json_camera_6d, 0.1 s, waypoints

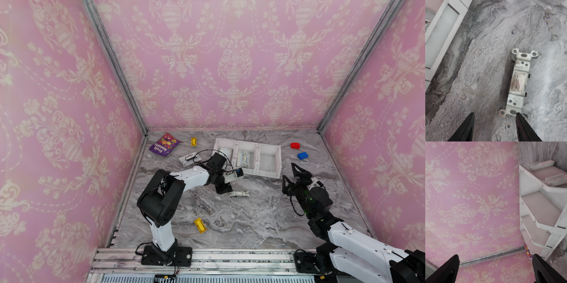R 331 130 802, -16 -67 72, -20 74 64, 80. L 82 219 918, 55 43 72, 22 75 -62, 45. Camera 897, -3 -65 -76
{"right": {"position": [0.331, 0.130, 0.802], "rotation": [0.967, 0.041, 0.251, -0.198, 0.738, 0.645], "gripper": 0.080}, "left": {"position": [0.082, 0.219, 0.918], "rotation": [0.806, -0.497, -0.320, 0.220, 0.755, -0.618], "gripper": 0.045}}

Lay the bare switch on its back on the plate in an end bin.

{"right": {"position": [0.331, 0.130, 0.802], "rotation": [0.966, 0.042, 0.253, -0.201, 0.739, 0.643], "gripper": 0.080}, "left": {"position": [0.092, 0.232, 0.900], "rotation": [0.787, -0.432, -0.440, 0.081, 0.779, -0.621], "gripper": 0.044}}
